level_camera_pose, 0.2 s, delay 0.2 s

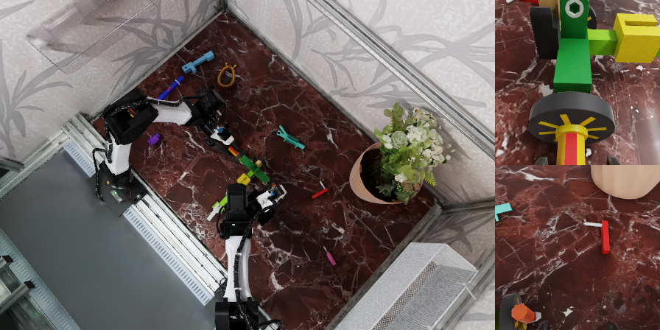R 95 1050 116, 73 56 39, 52 -9 -85, 34. L -57 1133 300, 66 39 -64, -68 -4 -73, 36. Camera 1166, 0 98 21, 100 0 0
R524763279573556539552491415034 L486783325566539436432496427036

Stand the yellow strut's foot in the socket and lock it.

R540768281561573531554491416034 L485781327567538436432498427037
